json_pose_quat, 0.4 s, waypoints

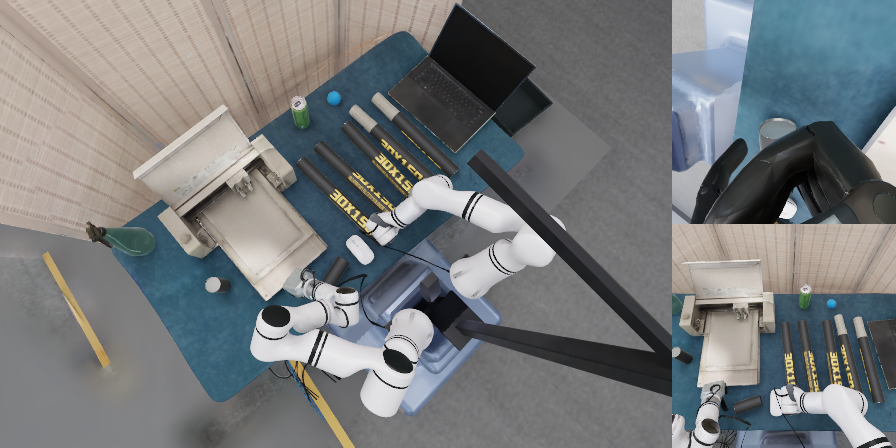R 288 -241 29, 49 5 -87, 6 -100 -2, 47, tips -27 92 121, -37 132 138, -36 83 85, -46 84 66, -63 80 59. L 265 233 82, -35 -28 -89, 87 26 -42, 69, tips 8 83 128, 21 142 144, 23 80 81, 36 84 68, 53 80 60. Camera 188 199 1258, 15 -13 -98, -65 -76 0
{"right": {"position": [0.288, -0.241, 0.029], "rotation": [0.016, -0.966, -0.027, -0.256], "gripper": 0.047, "thumb": [-0.027, 0.092, 0.121], "index": [-0.037, 0.132, 0.138], "middle": [-0.036, 0.083, 0.085], "ring": [-0.046, 0.084, 0.066], "little": [-0.063, 0.080, 0.059]}, "left": {"position": [0.265, 0.233, 0.082], "rotation": [0.062, -0.565, -0.792, 0.223], "gripper": 0.069, "thumb": [0.008, 0.083, 0.128], "index": [0.021, 0.142, 0.144], "middle": [0.023, 0.080, 0.081], "ring": [0.036, 0.084, 0.068], "little": [0.053, 0.080, 0.060]}}

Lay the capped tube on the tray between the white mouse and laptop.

{"right": {"position": [0.288, -0.240, 0.030], "rotation": [0.016, -0.969, -0.025, -0.244], "gripper": 0.069, "thumb": [-0.028, 0.088, 0.125], "index": [-0.037, 0.139, 0.139]}, "left": {"rotation": [0.062, -0.564, -0.793, 0.223], "gripper": 0.067, "thumb": [0.008, 0.084, 0.128], "index": [0.021, 0.141, 0.144]}}
